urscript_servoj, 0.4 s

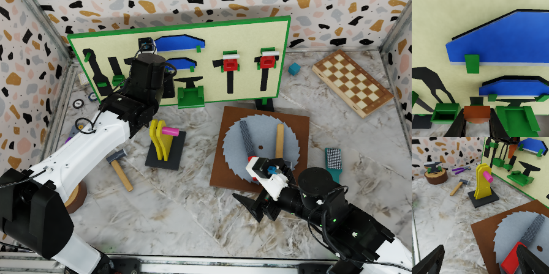R joints 42 46 31 -11 -14 -6, 196 -72 203, 49 76 -43, 84 -54 -1, 87. L joints -24 100 80 -16 -24 -17, 482 162 223, 84 6 -54, 8 -100 1, 26. Camera -13 -21 860, 44 7 -90, 3 -100 -6
servoj([0.7366, 0.8086, 0.5340, -0.1839, -0.2380, -0.1018]) # right
rq_move(14) # right
servoj([-0.4266, 1.7443, 1.3903, -0.2830, -0.4177, -0.2983]) # left
rq_move(184) # left

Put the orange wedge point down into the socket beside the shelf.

servoj([0.7366, 0.8086, 0.5340, -0.1830, -0.2380, -0.1018]) # right
servoj([-0.4132, 1.7921, 1.3489, -0.2082, -0.4125, -0.2815]) # left
rq_move(255) # left
